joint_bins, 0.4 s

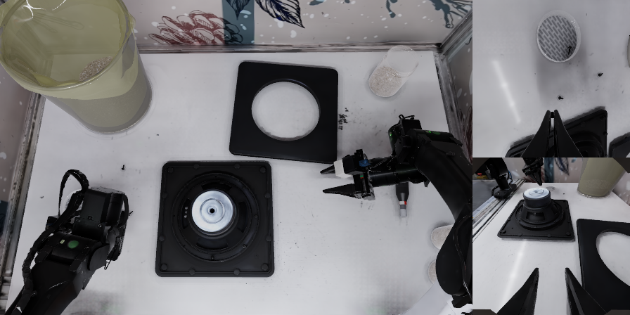R joints -6 118 77 -67 -60 -109, 335 -193 98, -5 88 -48, 100 6 0, 41. L joints -12 71 38 -41 -13 -91, 241 289 68, 31 17 -94, 94 -19 27, 7. Camera 147 2 848, 31 1 -95, 0 -100 -1

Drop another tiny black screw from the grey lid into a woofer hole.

128 128 128 128 128 128 109 81 105 108 137 102 141 0
